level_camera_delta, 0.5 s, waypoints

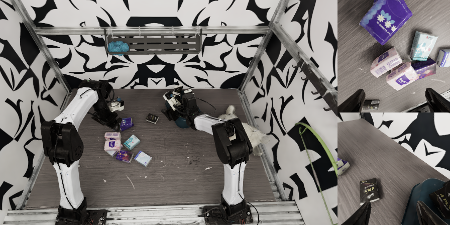R 10 765 624, -64 45 62, 64 -11 76, 62. L -268 751 486, 10 99 -10, 85 -13 -51, 85. Camera 879, 2 79 61, 100 -2 0

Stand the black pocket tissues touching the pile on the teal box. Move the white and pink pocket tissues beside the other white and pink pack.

R456551482479476483501 L488531499487454516501
